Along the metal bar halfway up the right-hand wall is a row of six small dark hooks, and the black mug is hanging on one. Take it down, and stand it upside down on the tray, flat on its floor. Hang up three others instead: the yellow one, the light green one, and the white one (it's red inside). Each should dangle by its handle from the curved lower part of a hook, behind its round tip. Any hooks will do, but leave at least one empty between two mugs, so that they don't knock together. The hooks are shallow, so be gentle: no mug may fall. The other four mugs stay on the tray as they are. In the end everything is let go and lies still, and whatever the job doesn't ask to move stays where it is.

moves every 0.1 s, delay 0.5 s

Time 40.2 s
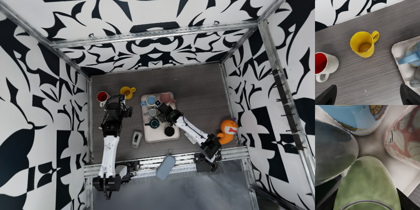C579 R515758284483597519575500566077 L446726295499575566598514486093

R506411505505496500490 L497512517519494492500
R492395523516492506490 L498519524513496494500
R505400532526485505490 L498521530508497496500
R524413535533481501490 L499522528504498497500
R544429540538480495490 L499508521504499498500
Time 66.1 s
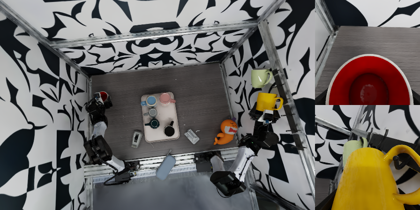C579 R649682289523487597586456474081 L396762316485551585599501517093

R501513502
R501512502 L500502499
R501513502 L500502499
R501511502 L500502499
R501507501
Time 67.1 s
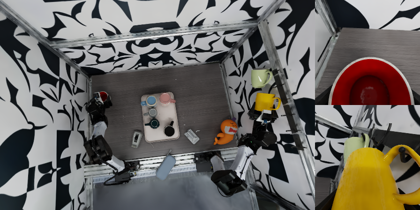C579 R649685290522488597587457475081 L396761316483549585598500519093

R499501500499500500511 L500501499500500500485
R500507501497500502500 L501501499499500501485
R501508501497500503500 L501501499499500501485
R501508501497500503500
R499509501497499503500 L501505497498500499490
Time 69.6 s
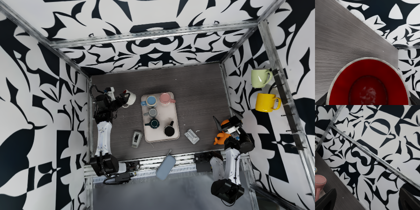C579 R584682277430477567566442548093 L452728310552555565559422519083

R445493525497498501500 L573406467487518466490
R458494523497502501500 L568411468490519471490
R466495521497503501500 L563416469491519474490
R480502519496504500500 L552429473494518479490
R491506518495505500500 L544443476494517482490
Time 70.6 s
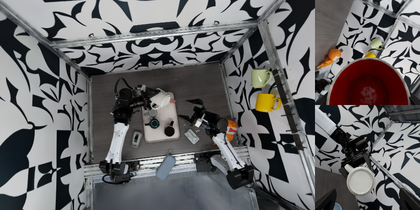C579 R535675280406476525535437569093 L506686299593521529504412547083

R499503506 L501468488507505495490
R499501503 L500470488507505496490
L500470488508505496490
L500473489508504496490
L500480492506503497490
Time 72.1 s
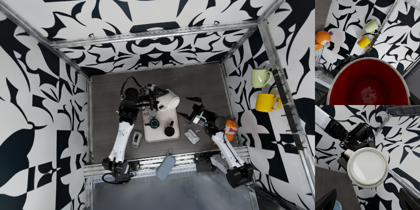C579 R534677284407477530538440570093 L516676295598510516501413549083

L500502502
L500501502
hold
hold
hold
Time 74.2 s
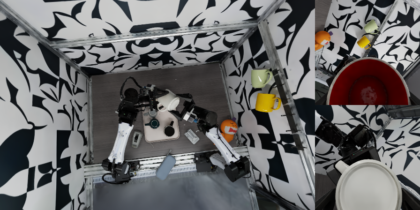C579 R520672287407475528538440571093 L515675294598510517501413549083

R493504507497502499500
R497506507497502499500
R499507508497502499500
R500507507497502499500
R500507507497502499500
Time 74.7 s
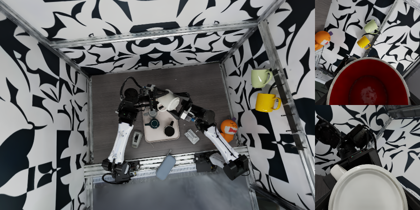C579 R517671288407475527537440571093 L515675294598510517501413549083

R500506507497502499500
R500506506497502499500
R500504505
R501502503
hold
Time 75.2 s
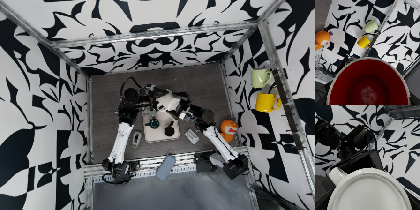C579 R516671288407475527537440571093 L515675294598510517501413549083

hold
hold
R501499500501500501473
R501499500501500501473
R500500499501500500485
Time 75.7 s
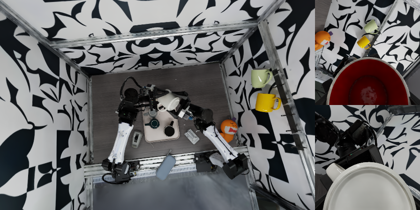C579 R516673290407476529538442572093 L515675294598510517501413549083

R500500499501500500485
R500500499500500500485
hold
hold
hold
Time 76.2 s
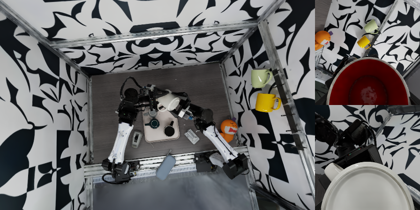C579 R516672290408476530538442572083 L515675294598510517501413550083

hold
L500501500500500500514
L500501500500500500512
L500501500500500500509
R500498498 L500504500
R500498498 L500504500
R500498498 L500504500
R500498498 L500505498
R500498499 L500505497498502500500
R500498499 L491505494498503500500
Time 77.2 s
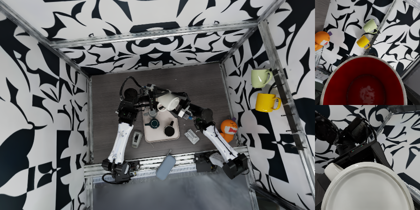C579 R516673290408477530538442572083 L515674294598510517501412548093

R500498499 L481505492498503501500
R501493496501499503490 L467506489497503501500
R502488494502498505490 L457507487496502501500
R516480494501497510490 L449505487496501501500
R530472495500498516490 L447505487496501501500
R551471496496499520490 L456507488495501501500
R567470498493500523490 L466506490495502500500
R577473494489501525490 L478504491496502500500
R579472488486501527490 L485504493496502499500
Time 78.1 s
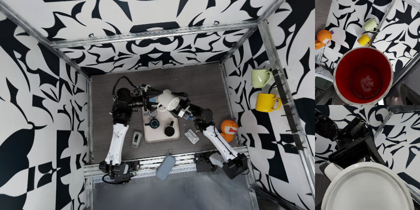C579 R516674290408476530539444573083 L503672292598509516501412547094

R580474484483502528490 L491508496495502499500
R580476485481503529490 L495511498494502499500
R582479486479506531490 L497511499494502499500
R582483488477509532490 L498510500495502499500
R583486486477512535490 L498510500495502499500
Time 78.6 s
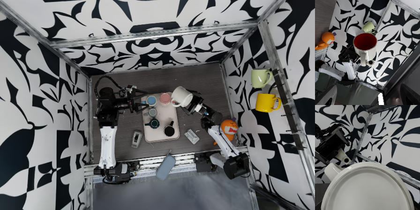C579 R537674296416465542553466578083 L490670290598510519500411545094

R582488485478514536490 L498510501494501500500
R582493482480517538490 L498509502495501500500
R581498480481518538490 L499509503496500500500
R579504475484520539490 L499508502496500500500
R578508471487522539490 L500506501
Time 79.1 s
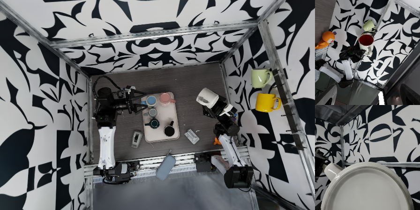C579 R570672293436456564568508573083 L488670289598510518501411545094

R573512464491524539490 L500506501
R571515459494525539490 L500504502
R565517452499526536490 L500503501
R560518448502527534490 L500503501
R544511446507523527490 L500502501
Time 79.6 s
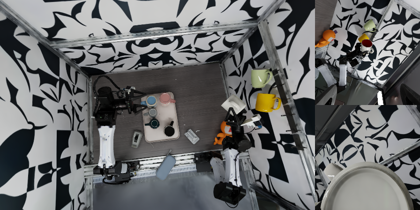C579 R602671284477455586572552547083 L488671289598510517501412548094

R531503445511520519490
R527498460510514512490
R528497475507510507490
R531502493503505506490
R529504501500501504490
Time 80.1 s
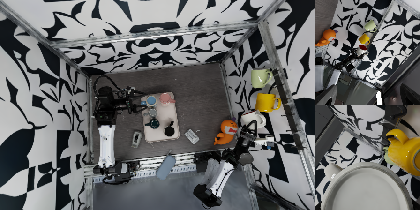C579 R630677262533459585554582518083 L488673289598510517501413550094

R514497503
R498487500503496495490
R488478498505496491490
R485474497505497490490
R486476497505497490490
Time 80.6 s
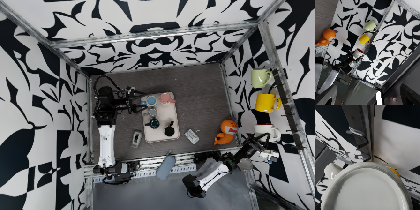C579 R644680251556462574544589513083 L488673289598510517501413550094

R488478497504498491490
R490480498504498492490
R493485498503499494490
R495489498502499496490
R497493499
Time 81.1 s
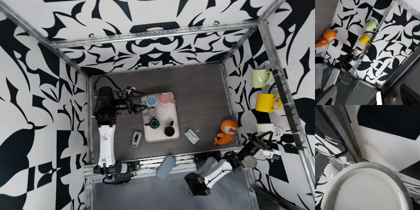C579 R649684253558466575539591511083 L488673290598510517501413550094

R499496499
hold
hold
hold
hold
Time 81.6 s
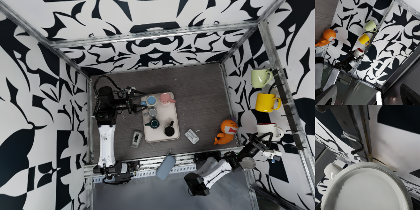C579 R645679252553459574546588516083 L488673290598510517501413550094

hold
R502502501
R502502501
R502502501
R505500500500500500490
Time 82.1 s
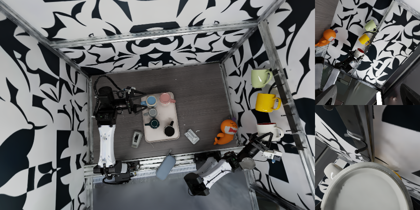C579 R645678252552458575546587517083 L488673290598510517501413550094

R507497500501499499490
R513498501501500499490
R514497502
R512495501501499497490
R510492500502499496490
R507491500502499495490
R504492501502499495490
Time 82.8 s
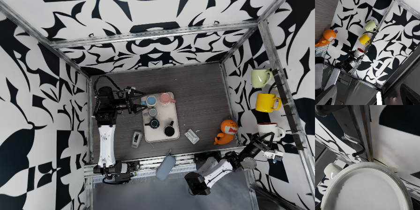C579 R647679252553460575545588516083 L488673290598510517501413549094

R504494500502499495490
R504494500502499495490
R503495499502499495490
R501497499502500496490
R500499498501500497490
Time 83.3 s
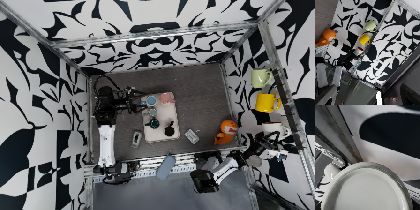C579 R656681253555462575542590514083 L488673290598510517501413550094

R500503498
R500506499501500500490
R500510500
R499510500
R500511499
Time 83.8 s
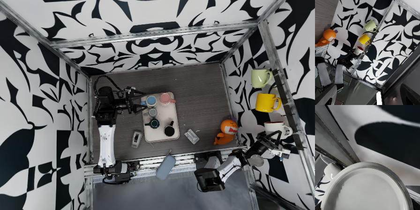C579 R658681254553461575544588515083 L488673290598510517501413550094

R500511499
R500511499
R499511500
R499511499
R500509499
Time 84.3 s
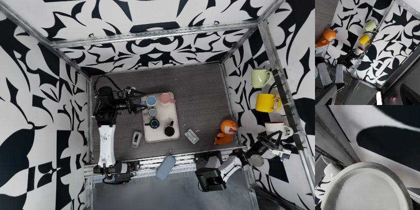C579 R659681254553459574545588516083 L488673290598510517501413550094

R501506499
R501504500
R501503500
R501503500
R502502499
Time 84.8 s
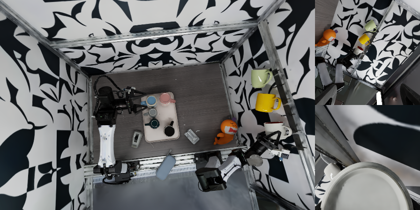C579 R658682254553459575545588516083 L488673290598510517501413550094

R502502499
R501502499
R501502500
R501502500
R501502500
R501502500
R501502500
R502502499499501501514
R502502499499501501512
R502502500499501501510
R502505503
R502506504498499502500
R502506503498499502500
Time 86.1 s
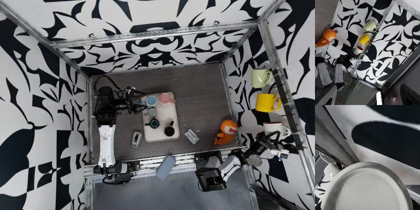C579 R658683253553459574545588516084 L488673290598510517501413550094

R500505504498497501500
R497504505498496501500
R487510499498493501500
R478515492499491502500
R471523478499492504500
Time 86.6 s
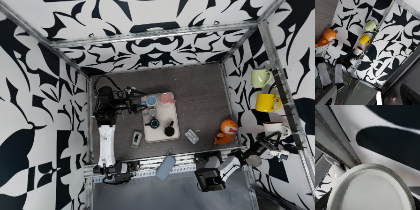C579 R658682253554458573545588516093 L488673290598510517501413550094

R466526471500493505500
R462516470500494502500
R459504475500494499500
R466496484499495498500
R474498489499496499500
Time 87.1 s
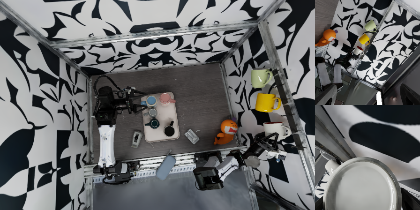C579 R656686250553460575543589516094 L488673290598510517501413550094

R484502498499495501500
R489504503499494502500
R492502505499494502500
R493501505499496501500
R495501504499497500500
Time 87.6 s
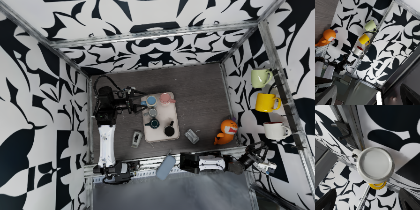C579 R644688235556457571548586515094 L488673290598510517501413550094

R496501503
R499502502
R499502501
hold
hold
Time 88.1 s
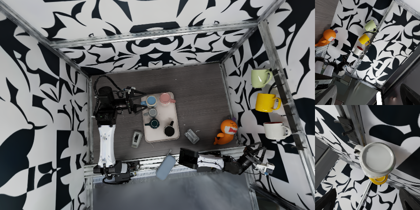C579 R642688234554458573547587516094 L488673290598510517501413550094

hold
hold
hold
hold
hold
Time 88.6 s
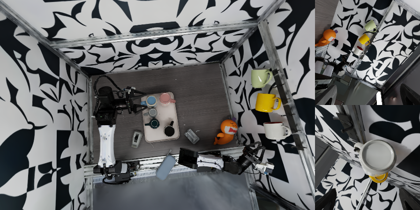C579 R641688235553459574546587516094 L488673290598510517501413550094

hold
hold
hold
hold
hold
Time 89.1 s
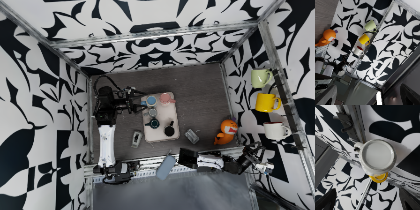C579 R641688235553458574546587516094 L488673290598510517501413550094

hold
hold
hold
